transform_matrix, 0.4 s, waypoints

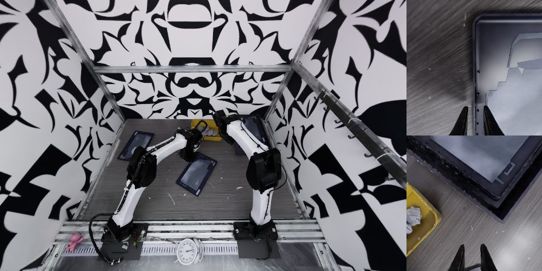R 437 -229 152, 33 -37 -87, -78 -62 -4, 20. L 361 22 26, -2 1 -100, -51 -86 0, 20. Camera -49 -55 801, 62 -1 -78, -1 -100 1
right matrix: 0.525 -0.783 0.333 0.437 -0.694 -0.620 -0.365 -0.229 0.493 -0.040 -0.869 0.152; gripper: 0.020
left matrix: 0.862 -0.506 -0.018 0.361 -0.506 -0.862 0.007 0.022 -0.019 0.003 -1.000 0.026; gripper: 0.020

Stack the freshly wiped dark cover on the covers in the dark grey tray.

right matrix: 0.524 -0.784 0.332 0.437 -0.695 -0.619 -0.366 -0.229 0.493 -0.039 -0.869 0.152
left matrix: 0.877 -0.480 0.017 0.366 -0.480 -0.877 -0.007 0.045 0.019 -0.002 -1.000 0.073; gripper: 0.021
